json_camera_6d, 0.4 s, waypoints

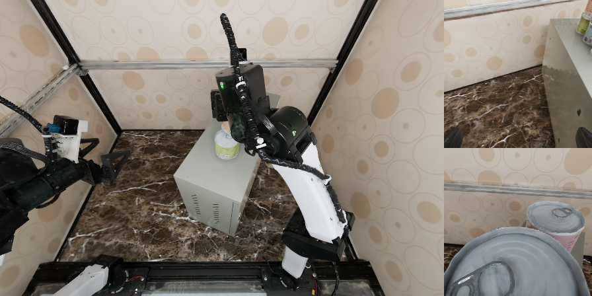R 32 -140 471, -5 -57 82, 100 -6 2, 75. L -289 1 457, 36 -47 81, 92 30 -23, 97. Camera 799, 0 -64 -77
{"right": {"position": [0.032, -0.140, 0.471], "rotation": [-0.043, -0.818, -0.574, 0.998, -0.064, 0.016], "gripper": 0.075}, "left": {"position": [-0.289, 0.001, 0.457], "rotation": [0.131, -0.830, -0.542, 0.925, 0.300, -0.235], "gripper": 0.097}}

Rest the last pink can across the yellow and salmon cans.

{"right": {"position": [0.036, -0.147, 0.466], "rotation": [-0.012, -0.803, -0.596, 1.000, -0.023, 0.010], "gripper": 0.058}, "left": {"position": [-0.286, 0.011, 0.473], "rotation": [0.151, -0.863, -0.483, 0.918, 0.304, -0.256], "gripper": 0.097}}
